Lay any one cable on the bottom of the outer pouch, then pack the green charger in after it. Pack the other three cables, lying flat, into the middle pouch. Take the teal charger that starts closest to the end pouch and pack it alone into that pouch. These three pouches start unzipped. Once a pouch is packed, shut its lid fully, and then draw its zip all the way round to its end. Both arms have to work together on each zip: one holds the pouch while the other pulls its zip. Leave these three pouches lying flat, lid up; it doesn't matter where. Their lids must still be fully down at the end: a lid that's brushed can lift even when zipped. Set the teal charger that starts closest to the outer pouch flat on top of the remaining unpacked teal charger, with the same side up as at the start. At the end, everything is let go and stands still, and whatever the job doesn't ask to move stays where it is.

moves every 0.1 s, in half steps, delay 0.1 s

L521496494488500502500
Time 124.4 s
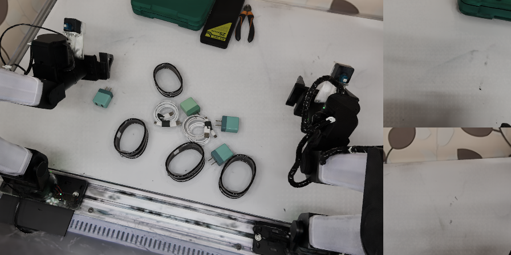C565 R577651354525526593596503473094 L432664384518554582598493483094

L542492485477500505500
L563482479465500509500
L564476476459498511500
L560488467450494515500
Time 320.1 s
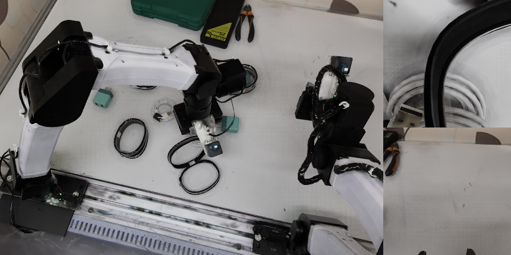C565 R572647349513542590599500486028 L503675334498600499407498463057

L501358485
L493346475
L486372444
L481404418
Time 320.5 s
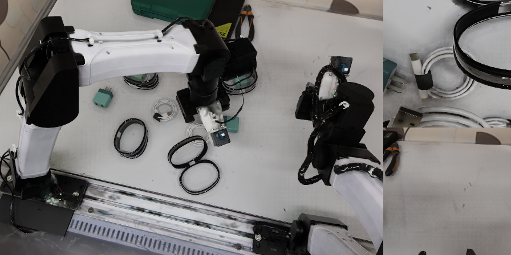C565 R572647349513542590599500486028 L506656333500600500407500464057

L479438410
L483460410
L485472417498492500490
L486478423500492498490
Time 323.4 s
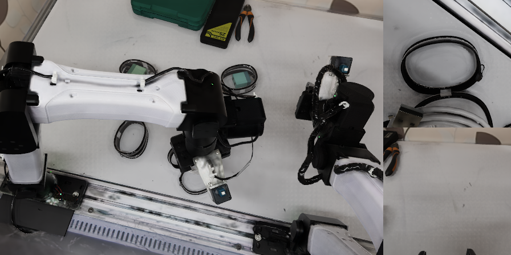C565 R572647349513542590599500486028 L503656305499600500407499463057

L501568487500476500500
L508572490500476500500
L513566495500478498500
L518556498502482498500
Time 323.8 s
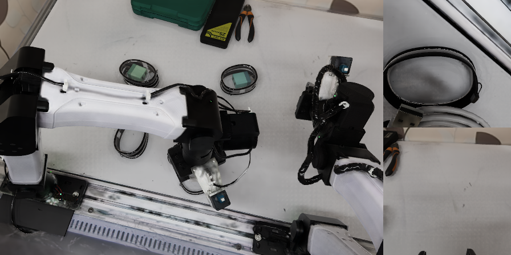C565 R572647349513542590599500486028 L502664302498600500411498454057

L512556499500488500500
L508554498500492502500
L506550499500494502500
L504544499
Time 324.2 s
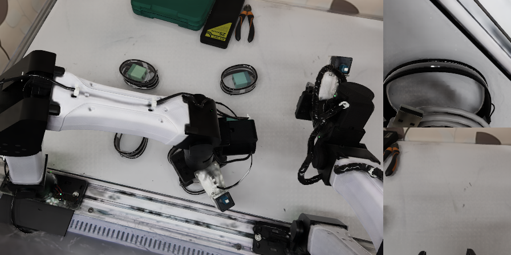C565 R572647349513542590599500486028 L503669302500600500414500449057

L504540501
L502538502
L500540502499498506490
L498542500499498506504
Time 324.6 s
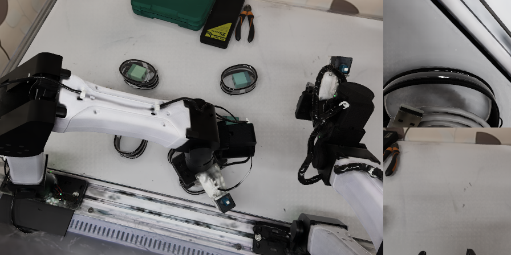C565 R572647349513542590599500486028 L504672302501600500415501448057

L498536500499498506500
L496530501499500506500
L498526500
L496524501
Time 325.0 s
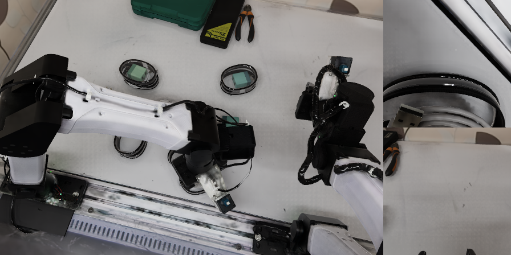C565 R572647349513542590599500486028 L504674302501600500415501448057

L496524501499500506500
L494524501499500506500
L496520501
L496512501
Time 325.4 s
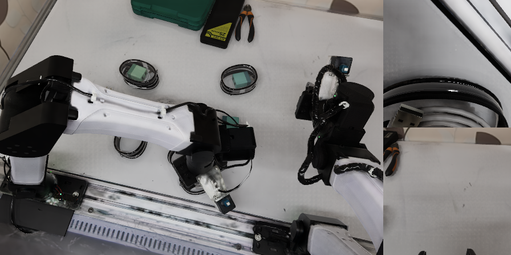C565 R572647349513542590599500486028 L504676302499600500415499448057

L498504502
L500502502500500500490
L500502500500500500504
L500502500500500500514
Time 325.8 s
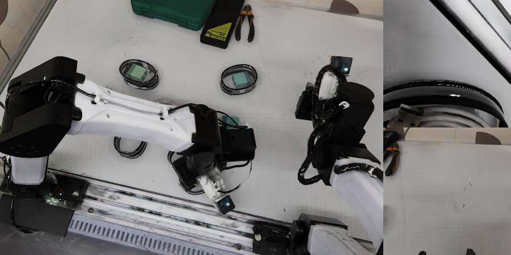C565 R572647349513542590599500486028 L504676302499600500415499448057

L500502500500500502508
hold
hold
hold
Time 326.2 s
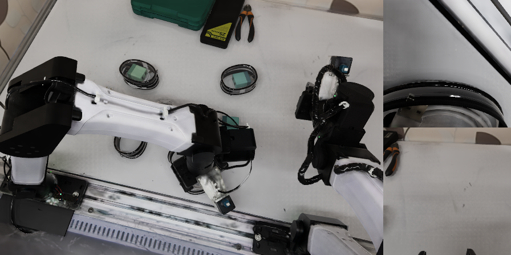C565 R572647349513542590599500486028 L504676302499600499415499448065

hold
hold
L498480502
L498458502
L499420504
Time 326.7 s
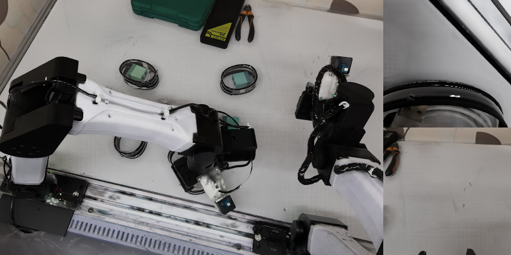C565 R572647349513542590599500486028 L504676302498600499415498448065

L499386506
L497362513
L488348521
L480372549
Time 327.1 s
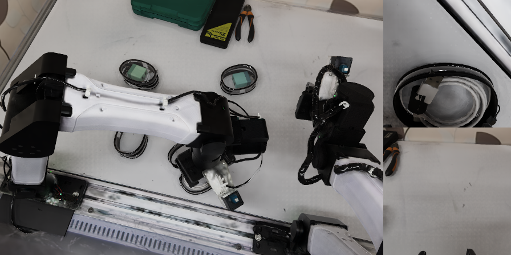C565 R572647349513542590599500486028 L507662303498600500415498447065

L474400571
L469432574
L473454577500504500517
L483466573500508498517
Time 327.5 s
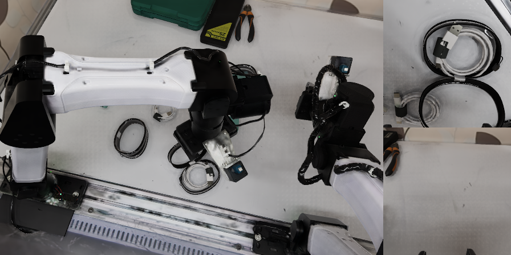C565 R572647349513542590599500486028 L505652315498600499417498445072

L488476570500508498510
L492482551500508498500
L493496534500508500500
L493504524500508500500
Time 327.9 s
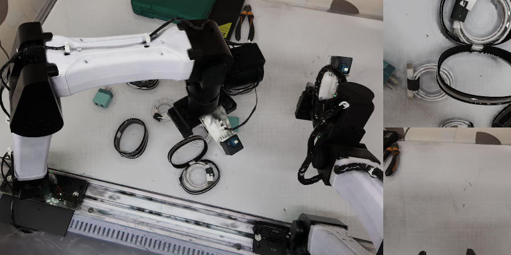C565 R572647349513542590599500486028 L504652325498600499416498445081

L495506524500506498500
L497506525
L497506525
L498506519
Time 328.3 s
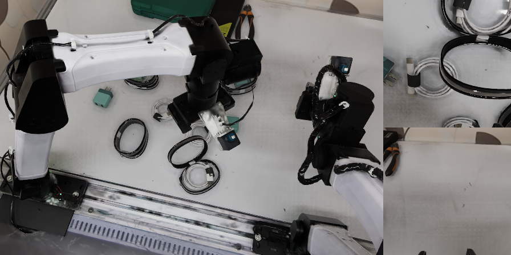C565 R572647349513542590599500486028 L504654328497600499416497446081

L499506516
L499506515
L499506516
L499502513
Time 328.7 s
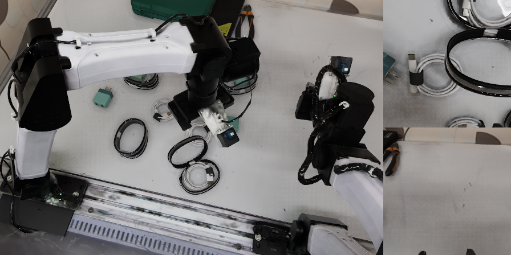C565 R572647349513542590599500486028 L504656330497600499415497447081

L498498509
L499496504
L498494502
L496494503
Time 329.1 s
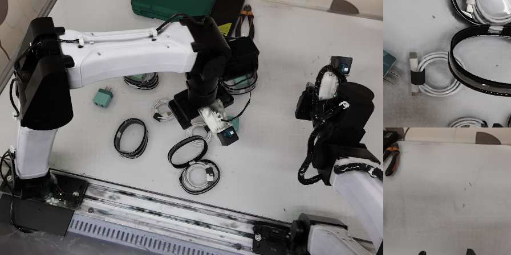C565 R572647349513542590599500486028 L504657331497600499415497447081

L496494503
L496492503
L498490502
L500488500
L502488500
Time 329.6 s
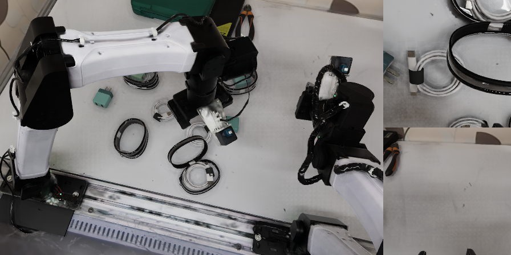C565 R572647349513542590599500486028 L503657332497600499415497448081

L502488498
L502488500
L502488500
L502490498
L502492500
L500496500
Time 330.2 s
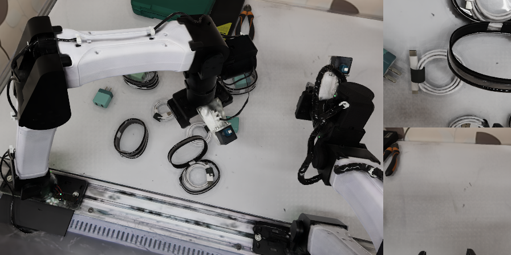C565 R572647349513542590599500486028 L504656331499600499415498448081

L500500500
hold
L503502495500514500500
L505504493500528500500
L506530491500536500500
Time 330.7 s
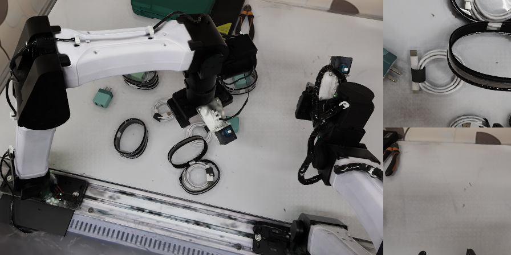C565 R572647349513542590599500486028 L504656331499600499414498450081

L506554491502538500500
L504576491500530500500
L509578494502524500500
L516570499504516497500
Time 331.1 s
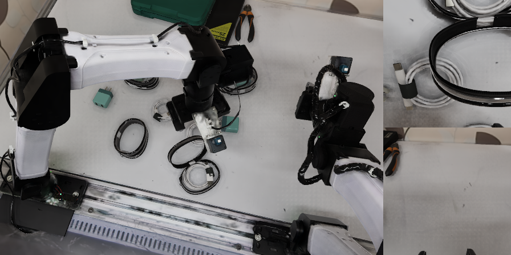C565 R572647349513542590599500486028 L502663330497600498407497463081

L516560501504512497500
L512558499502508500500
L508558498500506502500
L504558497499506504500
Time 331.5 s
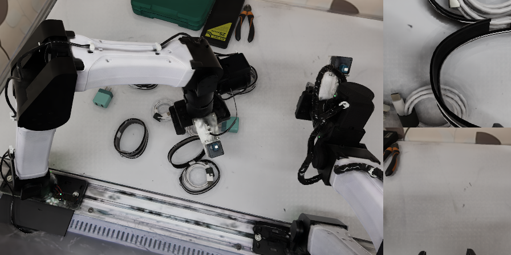C565 R572647349513542590599500486028 L504668331501600500405501467081

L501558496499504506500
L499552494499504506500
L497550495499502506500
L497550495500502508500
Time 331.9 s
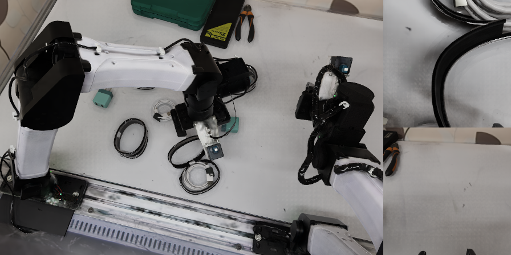C565 R572647349513542590599500486028 L505671331502600500405502468081

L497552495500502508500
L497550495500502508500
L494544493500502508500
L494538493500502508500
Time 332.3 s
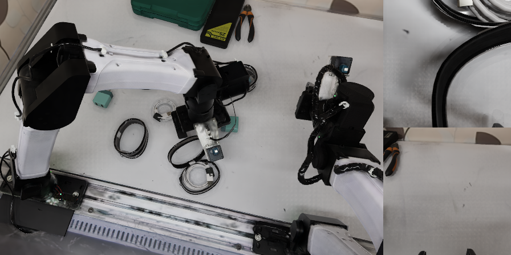C565 R572647349513542590599500486028 L505674331502600500405502469081

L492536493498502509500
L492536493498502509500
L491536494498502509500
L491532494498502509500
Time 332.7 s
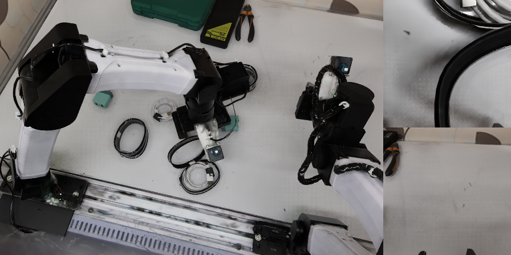C565 R572647349513542590599500486028 L505675331502600500405501469081

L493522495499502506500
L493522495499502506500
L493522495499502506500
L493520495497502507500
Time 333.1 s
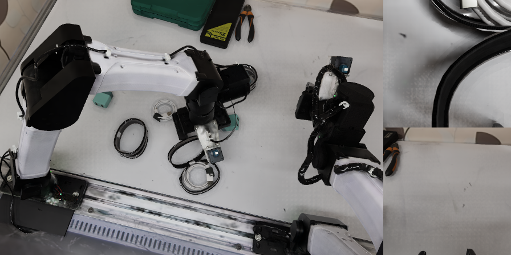C565 R572647349513542590599500486028 L505676331501600501405502469081

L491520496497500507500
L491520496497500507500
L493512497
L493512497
